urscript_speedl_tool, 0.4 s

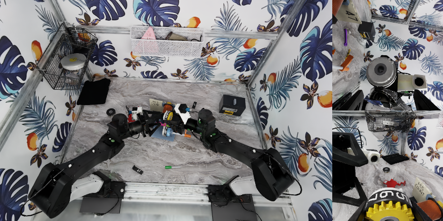R 29 697 438, -89 14 44, 45 4 89, 57. L -23 681 414, 88 8 46, 0 -98 19, 70. Camera 936, 2 83 56, 100 -2 0

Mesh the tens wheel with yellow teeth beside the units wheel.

speedl(in_tool([-0.008, 0.001, 0.002, 0.01, -0.02, 0.01]), a=5) # right
rq_move(141) # right
speedl(in_tool([0.000, 0.000, 0.000, 0.00, 0.00, 0.00]), a=5) # left
rq_move(62) # left
